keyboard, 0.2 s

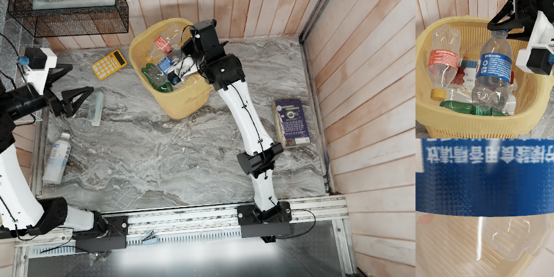R -56 741 488, -40 64 66, -56 -74 37, 29. L -308 587 305, 68 39 62, 69 -6 -72, 80. Camera 1075, 0 97 26, 100 0 0

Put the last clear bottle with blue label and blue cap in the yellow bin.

R> f2 w1 x24 L> x1
